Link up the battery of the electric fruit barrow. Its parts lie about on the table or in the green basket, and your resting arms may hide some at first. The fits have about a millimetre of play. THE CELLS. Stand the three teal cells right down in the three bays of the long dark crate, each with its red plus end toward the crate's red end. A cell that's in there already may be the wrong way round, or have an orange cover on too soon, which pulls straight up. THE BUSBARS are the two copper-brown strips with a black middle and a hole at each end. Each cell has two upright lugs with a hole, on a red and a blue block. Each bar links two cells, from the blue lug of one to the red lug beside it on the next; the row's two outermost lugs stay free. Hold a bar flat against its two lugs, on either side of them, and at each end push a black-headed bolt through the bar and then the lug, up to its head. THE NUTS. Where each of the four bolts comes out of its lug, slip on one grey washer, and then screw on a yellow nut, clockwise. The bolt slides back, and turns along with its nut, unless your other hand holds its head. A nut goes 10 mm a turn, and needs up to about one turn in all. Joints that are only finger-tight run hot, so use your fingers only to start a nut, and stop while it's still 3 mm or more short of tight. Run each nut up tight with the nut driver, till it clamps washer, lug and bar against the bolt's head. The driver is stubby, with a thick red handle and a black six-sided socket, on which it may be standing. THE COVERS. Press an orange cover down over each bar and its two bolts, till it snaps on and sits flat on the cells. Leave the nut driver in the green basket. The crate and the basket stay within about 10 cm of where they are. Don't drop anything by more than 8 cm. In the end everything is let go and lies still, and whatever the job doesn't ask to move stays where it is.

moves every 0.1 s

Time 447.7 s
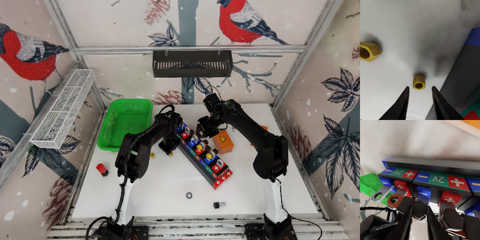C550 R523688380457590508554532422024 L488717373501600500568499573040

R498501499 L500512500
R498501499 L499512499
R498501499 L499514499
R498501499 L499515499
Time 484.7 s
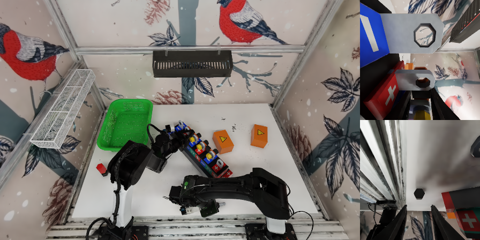C550 R537711304544589511476500597042 L517688385578502562502400501033

L498498498
L498498498500501500490
L499498498
L499498498
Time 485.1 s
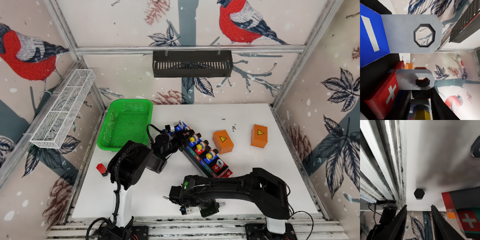C550 R537711304544589511476500597042 L517688385578501562501400501032

L499498499
L499499499
hold
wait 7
R505505501498501507500
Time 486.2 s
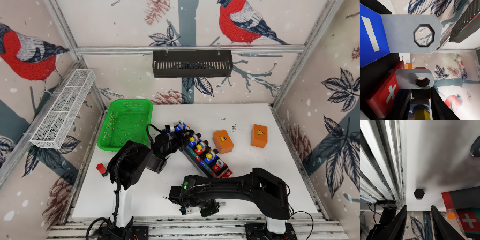C550 R537711304544589511476500597042 L516688385578501562501400501032

R510510502496502514500
R512513503496502518500
R502509504497501521500
R491505503499499518500
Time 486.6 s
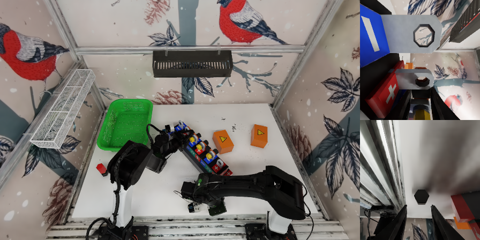C550 R544716305535593506480501598042 L516688385579501562501400501032

R488507502499498513500
R489508502500497509500
R493507501500498507500
R494504501500498506500
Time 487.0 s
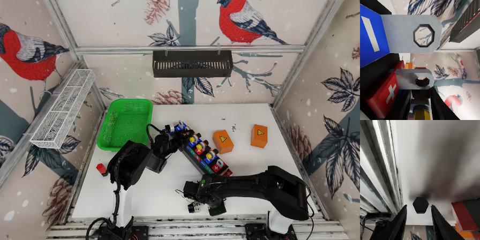C550 R543719305530595506479501598042 L516688385579501562501400501032

R495503501500499505500
R495503502500499504500
R496505502500499504500
R497505501500499503500
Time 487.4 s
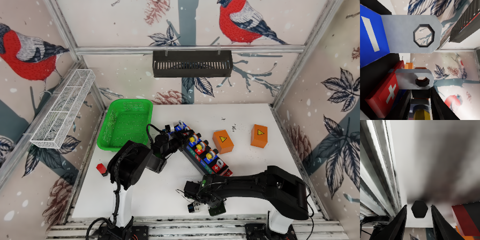C550 R543720306529596506479500598042 L516688385579501562501400501032

R497504501500499503500
R497502500500498503500
R497501500
R497500500
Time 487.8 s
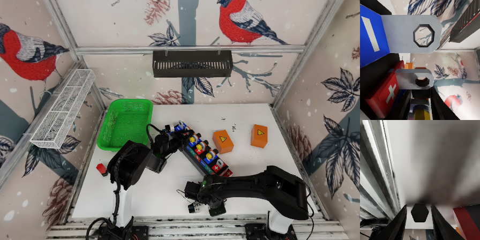C550 R543722306528596506479500598042 L516688385579501562501400501032

R496499501
R497499501
R497498500
R498498500
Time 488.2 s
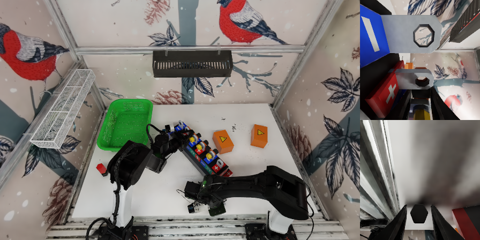C550 R543722306527596506478500597042 L516688385579501562501400501032

R499498500
R499498500
R499498500
hold
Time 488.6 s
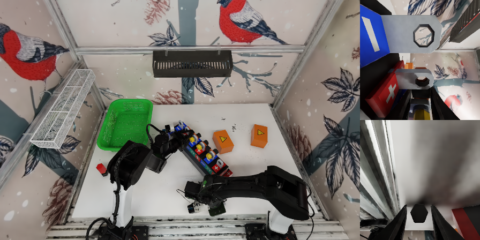C550 R542722306526596506477500597042 L516688385579501562501400501032

hold
hold
R500500500500501500460
R500500500500501500460
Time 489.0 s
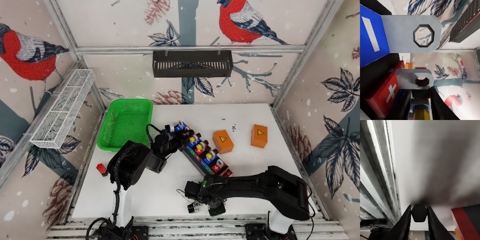C550 R542721306526596506477500597026 L516688385579501562501400501032

R500500500500501500475
R500500500500501499475
R500500500500501499475
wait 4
R500485500500502500490 L501498500
R500470501500504501490 L502498500
R499461504500511505490 L502498500
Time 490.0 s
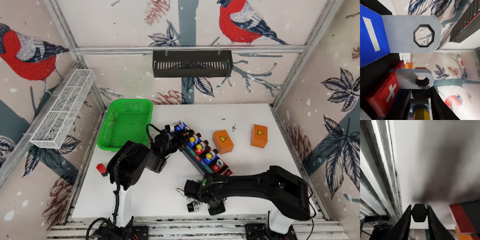C550 R542719306526596506479500598026 L516688385579502562502400501032

R500458507501517509490 L502498500
R503462508500521510490 L502498500
R503466507500523510490 L502498500
R501468507499524510490 L502498500
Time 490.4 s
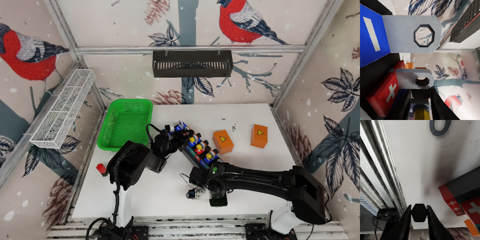C550 R541706310515599502501497600026 L516688385579502562502400501032

R498468507499524511490 L502498500
R497468508500525512490 L502498500
R497467508500525513490 L502498500
R496466509500525514490 L502498500
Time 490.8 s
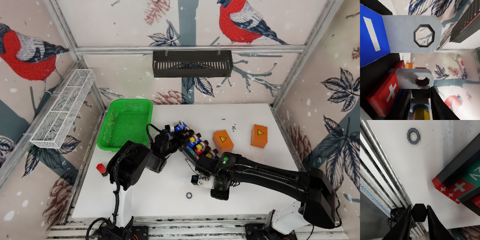C550 R541697313504600500527499596026 L516688385579502562502400501032

R495465510499525514490 L501498500
R493465511499525515490 L501498501
R493465511499524515490 L501498501
R494465512499524515490 L501498501
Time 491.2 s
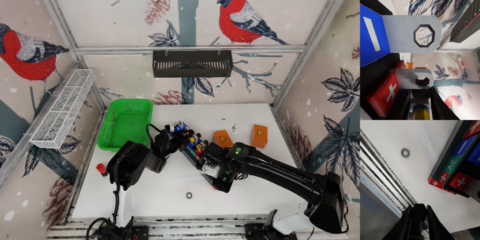C550 R541687317491600500550505586026 L516688385579502562502400501032

R494465514500524515490 L500498501
R495465517500525515490 L500498501
R495466519500525515490 L500498501
R497466523500525515490 L500498501
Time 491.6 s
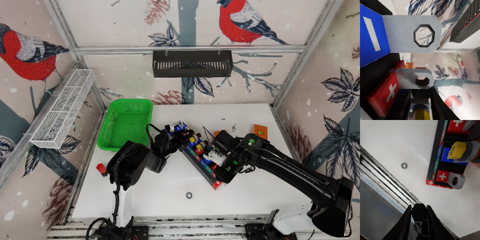C550 R541678323479598503570513570026 L516688385579502562502400501032

R497467525500525515490 L500498501
R499468530501525515490 L500498501
R500470534502525514490 L500498501
R502474540502523512490 L500498501
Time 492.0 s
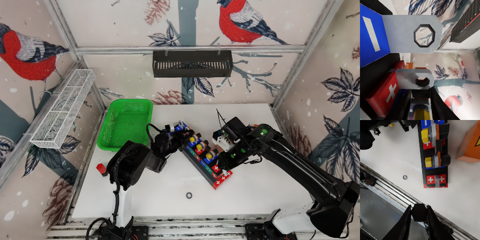C550 R543670332470595510584522549026 L516688385579502562502400502032

R503479544503522510490
R501486540502518508490 L500498501
R502493541502515505490 L499498501
R503495544504513504490 L500498501
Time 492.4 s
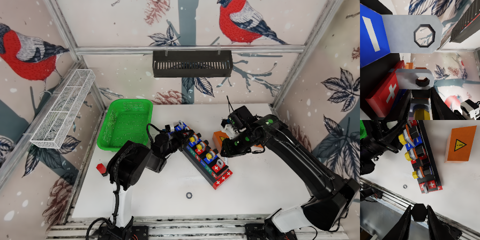C550 R546667343469594515592526530026 L516688385579502562502400502032

R505495550505513503490 L500498501
R503496541505510503490
R504497543506508502490
R506498545506508500490
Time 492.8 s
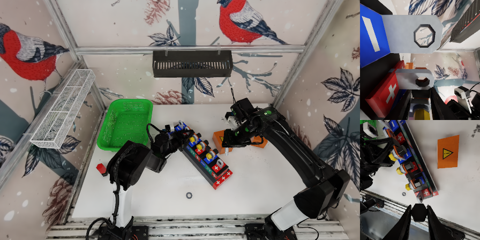C550 R550667354470594518595526519026 L516688385579503562502400502032

R508499553506509499490
R506500544506507499490
R507502543505507499490
R507502544505507499490
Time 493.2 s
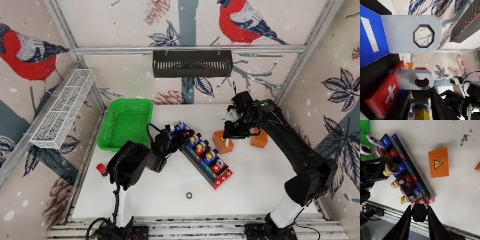C550 R553669365473594521596525512026 L516688385579502562502400501032

R509502552505509499490
R507504542504507499490
R503507540502509501490
R499507542501511503490
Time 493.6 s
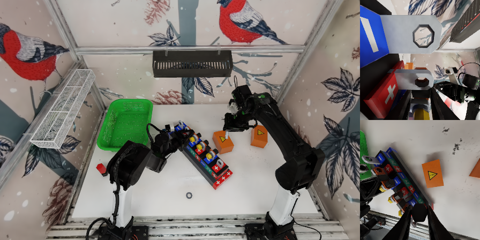C550 R555671377475594523597525503026 L516688385579502562502400501032

R497507549501513505490
R491513549498516509490
R485517544495518512490
R474518535493519516490
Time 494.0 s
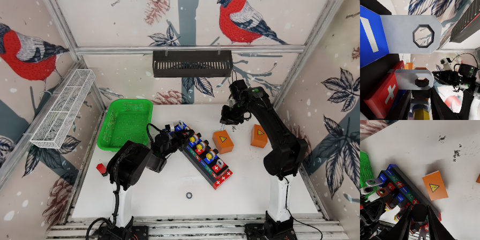C550 R553676391473593523594531486026 L516688385579502562502400501032

R466517528492519518490
R462515520490518519490
R459512519491518520490
R457512517490518520490
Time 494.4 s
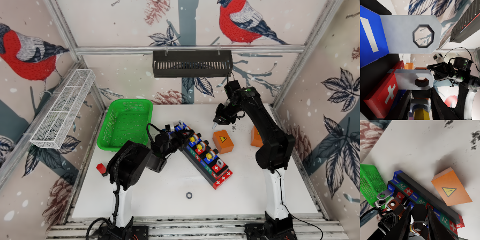C550 R546682396463591518583541463026 L516688385579502562502400501032

R454513514489517520490
R463507513494512516490
R465507512494510515490
R468505512494509514490
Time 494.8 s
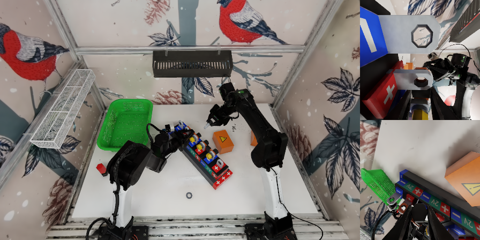C550 R537685398453587514571547447026 L516688385579502562502400501032

R468508512494509513490
R473508511496506510490
R475506508497504509490
R476503509498504508490
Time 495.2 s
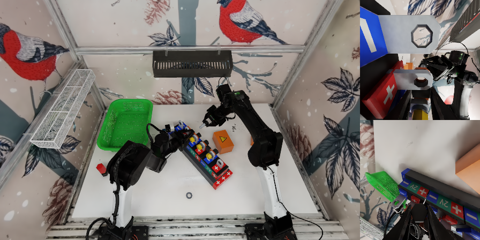C550 R533688399447584511562547437026 L516688385579502562502400501032

R477503510499503508490
R478504509499503507490
R479504508499502507490
R479504508499502507490
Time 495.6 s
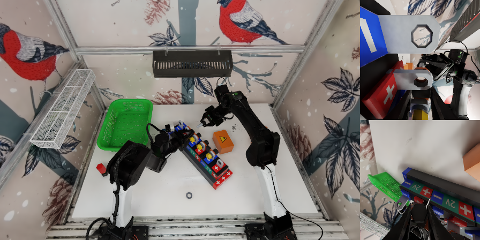C550 R530689399444582509557546432026 L516688385579502562502400501032

R479503509499502507490
R481503508500501506490
R484502507502500505490
R487502504502499503490
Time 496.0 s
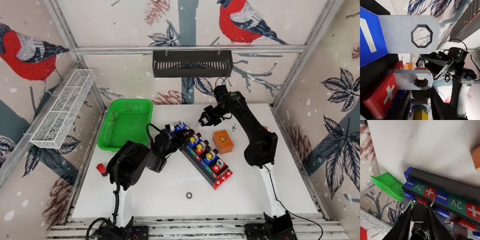C550 R527689400442581509553546429026 L516688385579502562502400501032

R488501504503498503490
R488501504503498502490
R488501504503497502490
R490501504503498502490
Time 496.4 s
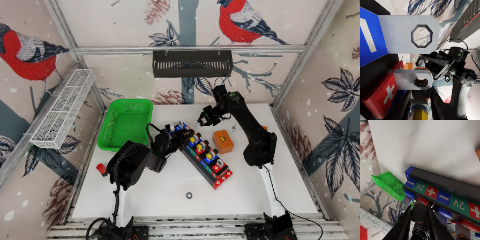C550 R526689401441580509553547429026 L516688385579502562502400501032

R493501504502498502490
R498501502
R500502501
hold
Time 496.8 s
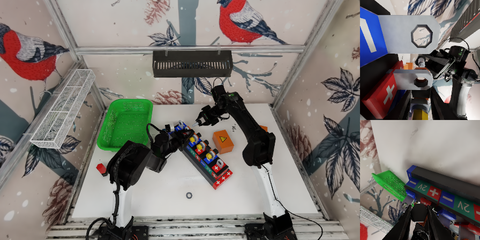C550 R524689401439579509553549431026 L516688385579502562502400501032

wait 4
R502501500
hold
R497501497501499499490
R494501495
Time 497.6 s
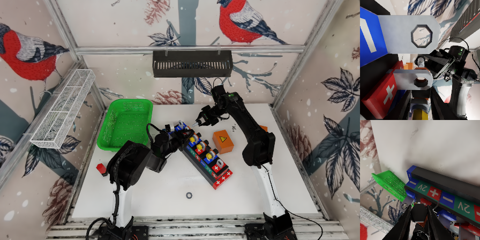C550 R524691401439579509553548431026 L516688385579502562502400501032

R493500494501499498490
R493492495503499498490
R492486497505499498490
R493486497505499498490
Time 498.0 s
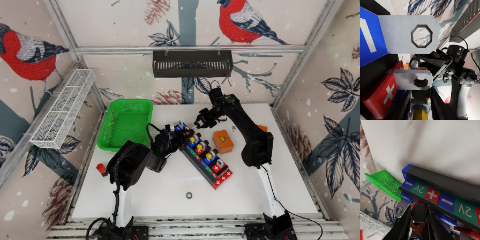C550 R522693399440580506555547431026 L516688385579502562502400501032

R494486496505500498490
R494485497505500498490
R497485498505500498490
R498481499506501499490
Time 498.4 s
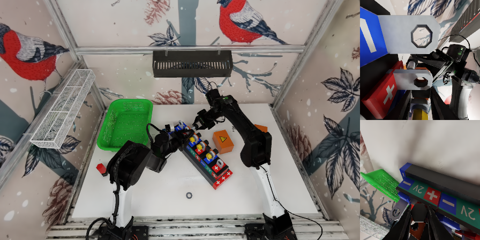C550 R520695398441581505557546432026 L516688385579502562502400501032

R500480500505501499490
R501480501505501500490
R501478501505501500490
R501478500505501500490
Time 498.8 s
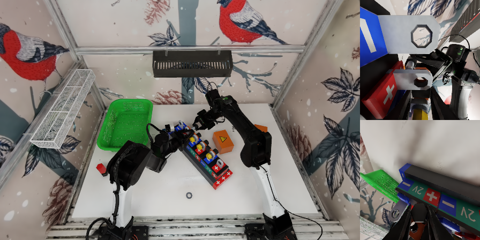C550 R520695398442581506557546432026 L516688385579502562502400501032

R500478500505501500490
R500480500504501500490
R500488500
hold
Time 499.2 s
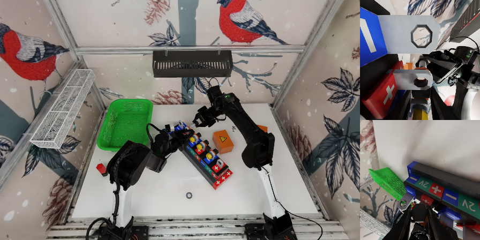C550 R520688399442580511557550435026 L516688385579502562502400501032

R501505499
R501506499
R500505499
R500505500
